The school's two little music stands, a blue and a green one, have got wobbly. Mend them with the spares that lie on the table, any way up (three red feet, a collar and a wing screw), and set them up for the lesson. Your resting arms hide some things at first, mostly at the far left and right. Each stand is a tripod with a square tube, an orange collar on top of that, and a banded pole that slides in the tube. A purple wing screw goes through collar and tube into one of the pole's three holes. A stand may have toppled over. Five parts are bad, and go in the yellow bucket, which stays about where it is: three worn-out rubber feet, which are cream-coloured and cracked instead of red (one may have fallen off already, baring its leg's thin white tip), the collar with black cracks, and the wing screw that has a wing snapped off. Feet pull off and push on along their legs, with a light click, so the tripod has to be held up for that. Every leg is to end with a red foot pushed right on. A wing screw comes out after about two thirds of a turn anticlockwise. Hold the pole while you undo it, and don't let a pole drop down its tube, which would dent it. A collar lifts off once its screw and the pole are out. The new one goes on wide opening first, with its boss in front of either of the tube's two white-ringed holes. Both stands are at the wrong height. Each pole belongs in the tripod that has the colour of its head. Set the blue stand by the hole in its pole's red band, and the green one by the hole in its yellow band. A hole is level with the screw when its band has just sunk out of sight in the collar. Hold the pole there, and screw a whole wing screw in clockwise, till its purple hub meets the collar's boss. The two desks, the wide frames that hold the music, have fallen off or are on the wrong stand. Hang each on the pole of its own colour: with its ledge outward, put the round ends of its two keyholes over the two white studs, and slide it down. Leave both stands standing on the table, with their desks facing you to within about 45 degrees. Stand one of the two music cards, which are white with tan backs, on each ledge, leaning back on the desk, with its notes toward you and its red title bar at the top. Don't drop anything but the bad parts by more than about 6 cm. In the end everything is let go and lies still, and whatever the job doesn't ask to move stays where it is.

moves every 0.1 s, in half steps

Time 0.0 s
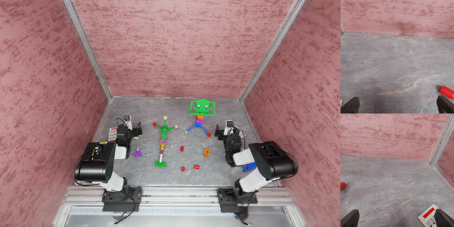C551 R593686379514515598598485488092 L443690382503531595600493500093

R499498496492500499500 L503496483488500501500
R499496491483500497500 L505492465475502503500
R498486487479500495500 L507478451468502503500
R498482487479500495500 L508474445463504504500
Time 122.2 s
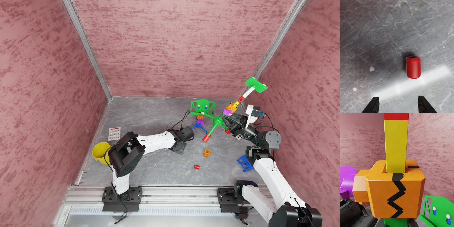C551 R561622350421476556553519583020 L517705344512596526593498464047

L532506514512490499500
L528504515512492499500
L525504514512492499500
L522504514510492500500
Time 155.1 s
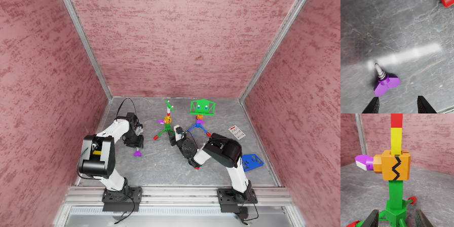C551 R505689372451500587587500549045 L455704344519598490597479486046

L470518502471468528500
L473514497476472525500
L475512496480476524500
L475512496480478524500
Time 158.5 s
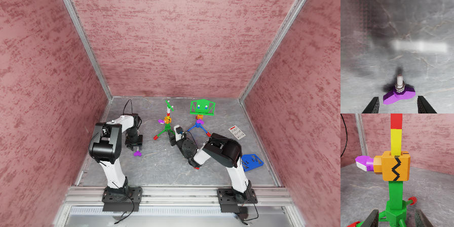C551 R505688372451499587587500549045 L451712344507596474599496511046

L502522506
L502522503
L502524499
L502524499
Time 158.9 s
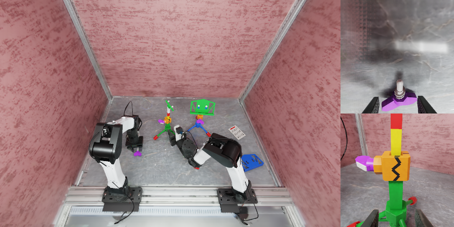C551 R505688372451499587587500549045 L451714343507596474599496510046

L502520503
L502516506
L500512507
L500510507
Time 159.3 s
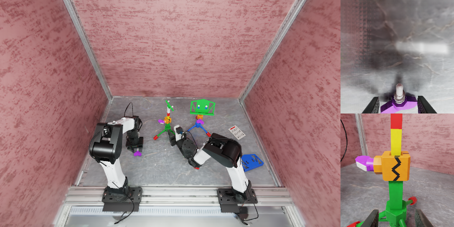C551 R505688372451499587587500549045 L452715343507597475599496510046

L501510504
L501510504
L500508503
L500504503
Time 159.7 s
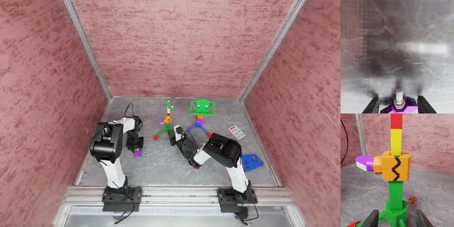C551 R505688372451499587587500549045 L452716343507597475599496511046

hold
L500500500498500501462
L500500500498500501462
L500500500498500501481
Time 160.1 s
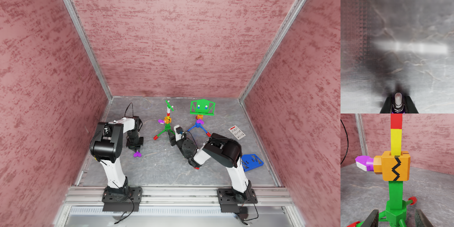C551 R505688372451499587587500549045 L452717343507597475599496511016

L500498500498500501493
L500498500500500500493
L500498500500500500493
hold
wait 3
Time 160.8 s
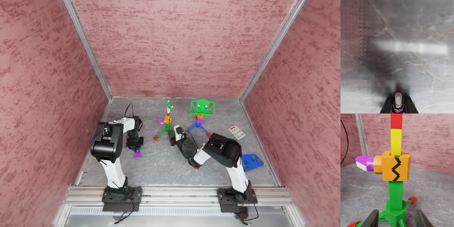C551 R505688372451499587587500549045 L452717343507597475599496511016

R499502488490504510500 L502472496497500500484
R498502477481508521500 L504444492496500498490
R499504467472510530495 L524428500498492484490
R502498464468514535495 L542420507502486472490
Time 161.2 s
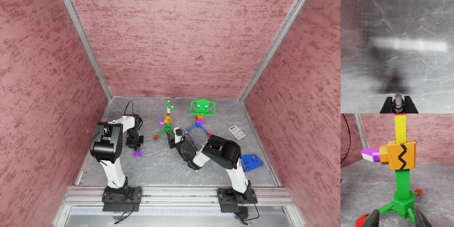C551 R503692368451504587587509548043 L453712344509596473599494512016

R506486467468516542494 L556432514506480459490
R507476468468516545500 L564446518507478454490
R507478468468516545495 L567458519507476451490
R507482468468516545500 L566460524508474453490
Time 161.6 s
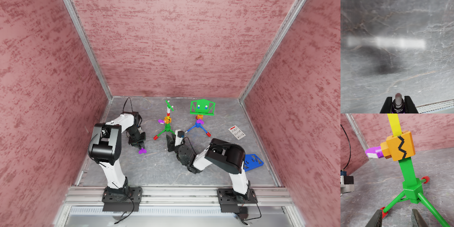C551 R502691361454509588585532541036 L462706345529592474595476521016

R506484467468516545495 L565458530511472450490
R506486464467516543500 L566458534514472451490
R506486464467516543500 L567456536515472448490
R506484464467516543500 L566458534515474448490
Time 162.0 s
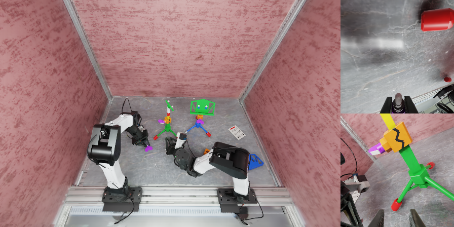C551 R500690355456514589579554530032 L471703348550584481585457532016

R496490463467514543500 L566458534515474448490
R487496460465512544500 L564456535516474447490
R473502465469508539500 L557458533515478452490
R463498472475506535500 L548458530514482461490
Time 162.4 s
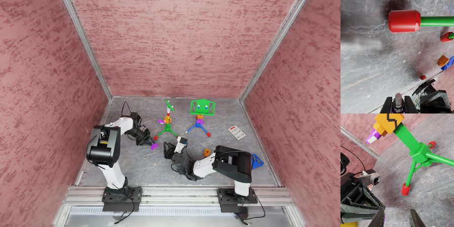C551 R497692348455521587568571519032 L479701350567573489570442541016

R463492482482504530500 L537462528514486468490
R468498486485504523500 L531464522513488474490
R476508490486504515500 L524468517514490478490
R481510491490504510500 L522468514513494481490
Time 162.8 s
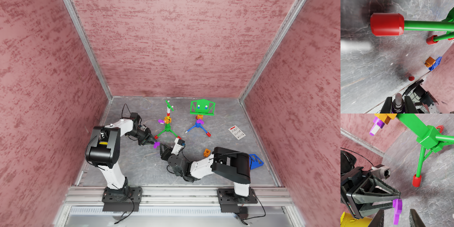C551 R492692345452522585559580513032 L482700352574567494562436545016

R488504496495504506500 L524470513512494479490
R494500499497504502500 L525470512509492479490
R498496501 L527470508508492477490
R500494503 L529468509508490477490
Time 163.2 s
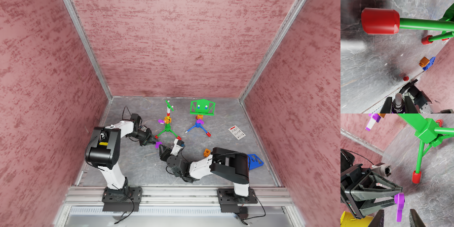C551 R491694345452523584558580512032 L484700352577563496557433548016

R498492504 L527466510510490476490
R497490502 L521468512511494480490
R500490503 L515468511513496484490
R501494502 L511470512514498488490
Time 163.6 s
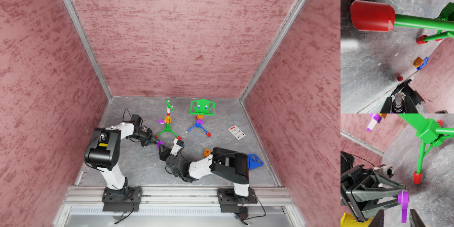C551 R490693345452523585558581511032 L486699352580560499551431551016

R503496500 L509472509514500488490
R500494500 L507472507513502491490
R500494500 L509474506513502491490
R498494501 L506476505511502492490
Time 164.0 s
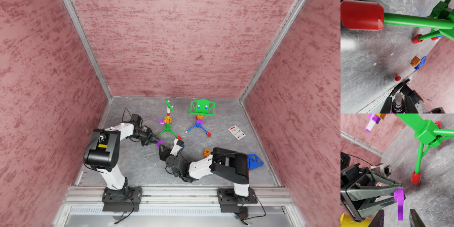C551 R491694345453523585559580510032 L487697353582558501550429549016

R498494501 L505486504508502494490
R498494501 L501494502
R500494500
R500494500
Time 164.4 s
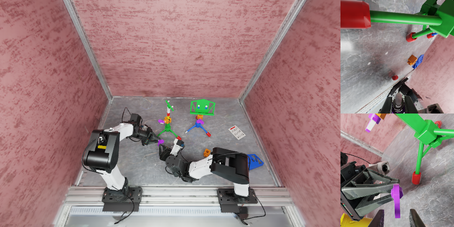C551 R491693345453523585559580510032 L488696353583556502548426547016

R500494500
R500494500
R496498508506502501500
R493502515512504499500
R492504520516506498500
R495514518514506495500
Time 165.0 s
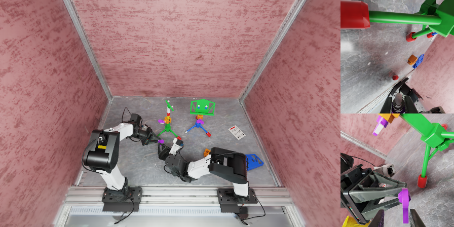C551 R489692346454519587557581513032 L488696353583556502548426547016

R500520517510504493500
R498516518505502494500
R495514521504502495500
R495520523503502493500
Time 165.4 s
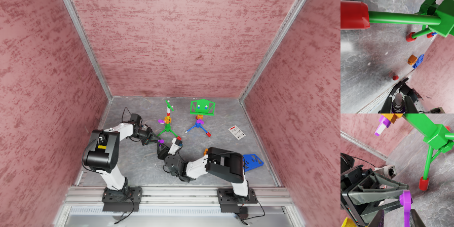C551 R488691347454516587557581515032 L488696353583556502548426546016

R498522521501502494500
R500522514
R501522509501498494500
R500522507501498494500
R500522507501498494500
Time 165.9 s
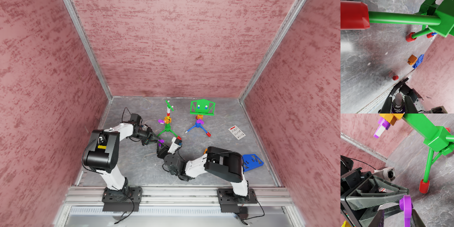C551 R488692349455516588557581514032 L488696354583556502548426546016

R500522507501498494500
R502520506501498494500
R500512503
R500504500
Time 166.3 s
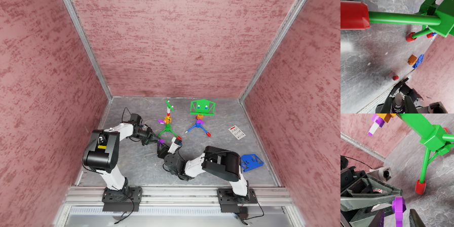C551 R488694350455517588559579515032 L488696354583556502548426546016

R499502498
R500502500499500498468
R502504499499500498468
R502504499499500498488
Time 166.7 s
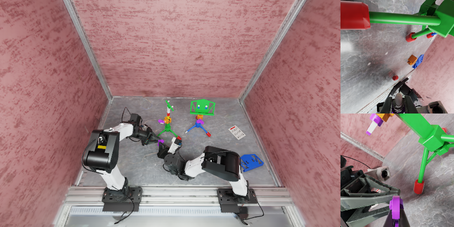C551 R488695350456517588560579515006 L487696354583556502548426547016

R498498497500500503494
R499498498500500503494
R498498497500500503494
R498498497
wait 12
L500500500500500500515
L500500500500500500515
L500500500500500500513
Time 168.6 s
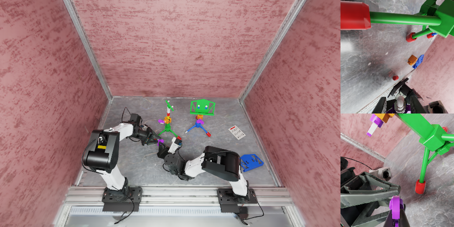C551 R488694350455516588558580514006 L487696354583556502548426547030

hold
R501504502501500494494
R501504502501500494494
R501504502501500494494 L477486492494498499500
R500504500501500494494 L454472483490498500500
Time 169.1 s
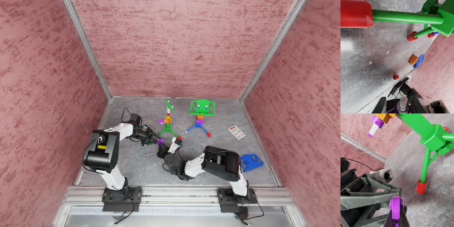C551 R488694350455516588557581515006 L486696353583556501549427548030

R502504499500500493494 L448446475487500499500
R504504502501500494494 L450422474490500500500
R507506503 L468424469492504499500
R497506502502498486494 L486412466496504498500
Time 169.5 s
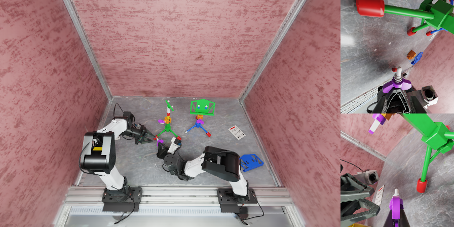C551 R487694349455517588559579515006 L479688351582557499548430552030

R489510505504494478494 L496406466496504498500
R480512507505492469494 L500396468
R476512507506488467494 L499390474
R475516506505486465494 L500390476
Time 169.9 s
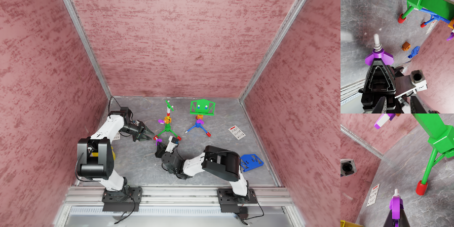C551 R485694350455519587568571519006 L479674348582557498549430551030

R473522504503484463494 L499394474499500498500
R471526504505484462494 L500396476500500497500
R468526503505484462494 L500394476503500498500
R468528503505484462494 L498396477
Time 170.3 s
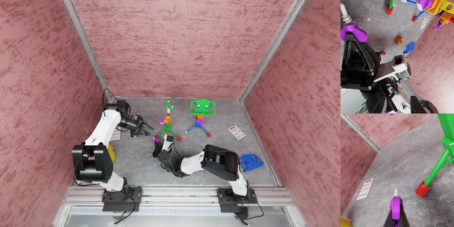C551 R481695352454524586577558525006 L479659347582557499549429550030

R462532505506484459494 L498424480
R454534508506482457494 L499454481
R448540510508482453494 L499478481
R448546510507480448494 L499482488
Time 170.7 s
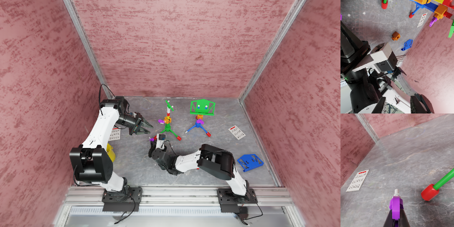C551 R474698353454529584585541533006 L479654346582557498549429551030

R448548510507480448494 L499482491
R450548509506480447494 L498482494
R448546510507480448494 L499482496
R453542509508482453494 L500484497506498498500
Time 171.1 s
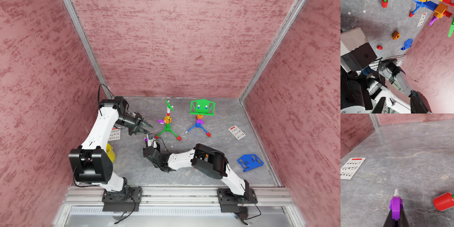C551 R465703356455535582589518541006 L479653345582557499549429551030

R466536504505484462494 L502490499
R477538502504488470494 L501496502
R478538501502490479494 L501500504
R477534502502490486494 L501502504
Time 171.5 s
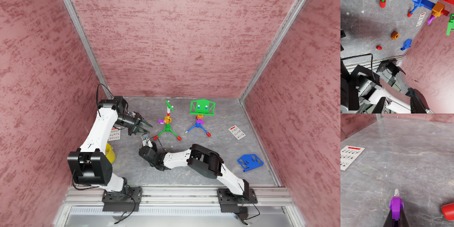C551 R461707357456538581589504546006 L479651344583556500549428549030

R480530499500492490494 L501502504
R486526498500494493494 L501502504
R488522496 L501504504
R490522497 L502504503
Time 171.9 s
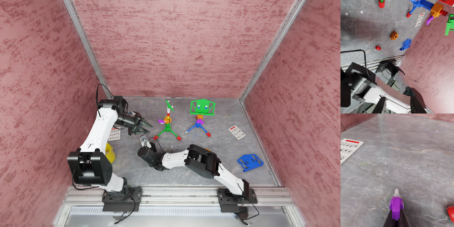C551 R460710357457540581588499547006 L479651345583556501549428549030

R490526497 L501504502
R490522497 L500504500
R488512496499496506494 L500504500
R488502496499496508494 L502504499
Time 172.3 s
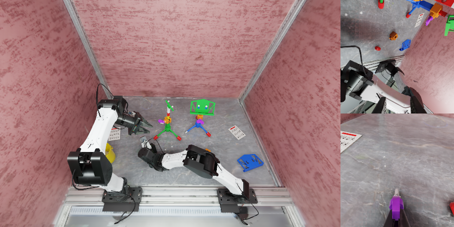C551 R460713357458541581588497548006 L479651345583556501548428549030

R488498496499496508494 L502504499
R488500496499496508494 L500504500
R488500496497496507494 L500504500
R490502497497498507494 L500504500
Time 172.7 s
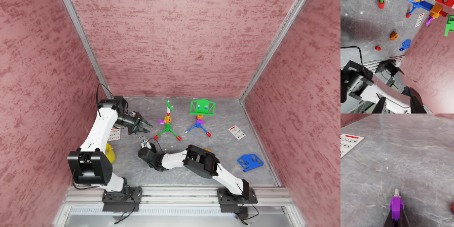C551 R459713357456540580588499548006 L479651345583556501548428550030

R493504497
R496502498
hold
R497496500
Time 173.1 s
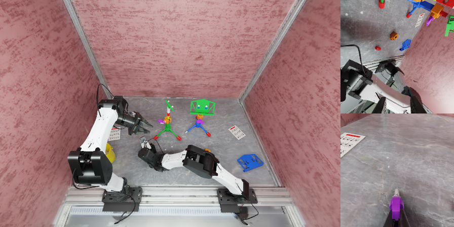C551 R459714357455540580587500549006 L479652345583556500548428550030

R498496501
hold
hold
hold
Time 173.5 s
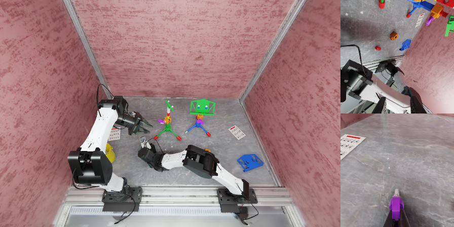C551 R459713357455540580587501549006 L479652345583556500548428550030

hold
R500504500
R500508500
R500508500
R503506500
R503504500500500497523 L499508506516506501500
R502504499500500497523 L498516514532510504500
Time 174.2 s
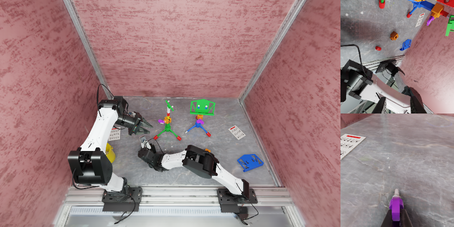C551 R459714357455540580587501549019 L479653345583556500549427548030

R514488478502500499518 L496520522547514504500
R527474459 L495514528558516506500
R554460455503500490500 L495508528563516507500
R563430451508500487500 L494504526565516508500
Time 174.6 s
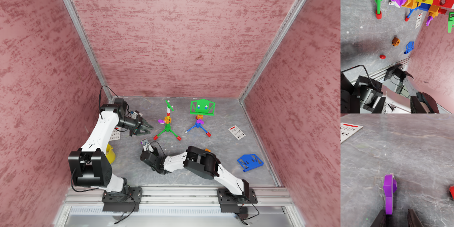C551 R464716352456543579587497549028 L479658347583556505552420530030

R546418468510500493500 L495500523552512507500
R555420488516500484509 L495500523549512510500
R570432499519496472509 L493502525549512510500
R573450502517496468505 L492502520544510510500
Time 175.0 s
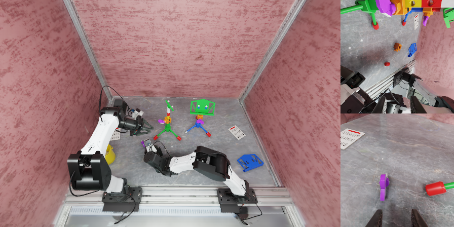C551 R471706348457541580585490551037 L479660349583555510554417512030

R575440506519496465508 L492502520547510511500
R577434509521494463508 L491502521550510511500
R579442511519496465505 L492500520545508512500
R584440514521496463509 L491500521548510513500
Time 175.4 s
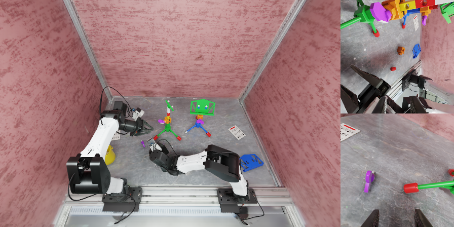C551 R480699349459541581581475553047 L478662350582555514556417496030

R586442515521496461509 L490498524551510513500
R580452510520496462500 L492498523547508511500
R583448510520496462508 L490498524548508513500
R587446509520494459508 L491496526551508513500
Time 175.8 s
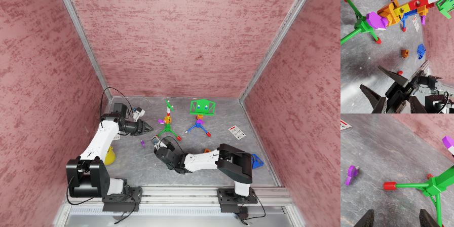C551 R489692350462540583574460554058 L478664351582555518558421480030

R582454508517496461500 L490496524546508514500
R581446511520496459500 L488494525551508513500
R580442510523494457500 L490494527555510515500
R572458505518496460500 L490494524548506513500
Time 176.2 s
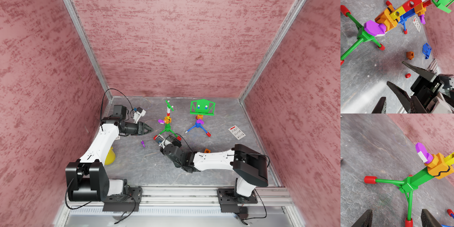C551 R499684351464538585565444552060 L478666352581554523558427464030

R563446507521494461500 L490492527552508515500
R556438507524492458500 L488490528556508517500
R551426506530490452500 L488492528562510518500
R543414506531490451500 L488490528564510518500
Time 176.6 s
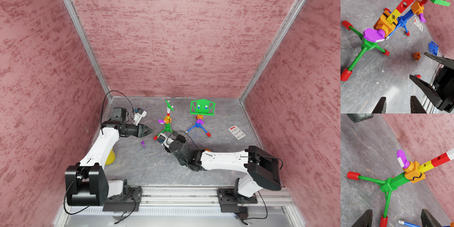C551 R504674352465533588552429548060 L477668353580552528559438447030

R533410506534490451500 L488488531565510520500
R525406507534490451500 L488486531568508520500
R519396509535488453500 L486484532568508520500
R519390509535488456500 L488484531568508520500
